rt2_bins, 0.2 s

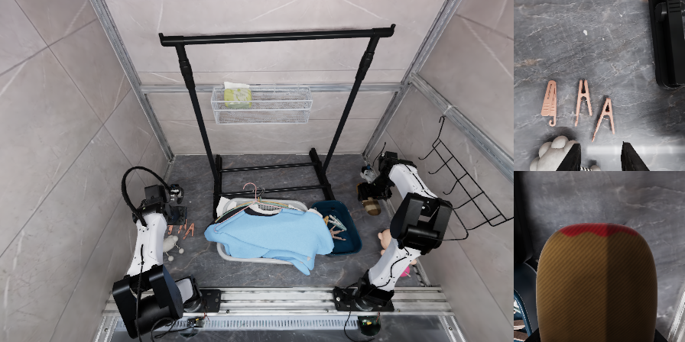R 368 -412 117, 13 0 -99, 7 -100 1, 64. L 274 379 141, 45 -1 -89, -1 -100 0, 30. Camera -129 70 890, 65 0 -76, 0 -100 -1

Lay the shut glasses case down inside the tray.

0 117 143 126 128 128 128 188 128 128 128 128 128 128 170
